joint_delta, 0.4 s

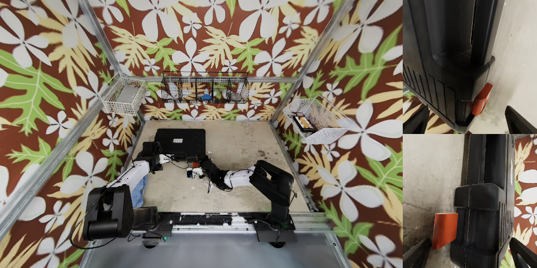R joints 56 114 51 32 19 -65, 312 80 56, 70 51 -50, 54 8 84, 93. L joints 4 80 40 -17 -2 87, 332 331 79, 54 7 -84, -83 -9 -55, 93. Camera -45 63 797, 63 0 -78, 0 -100 0

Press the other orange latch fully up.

R484520518511485491499
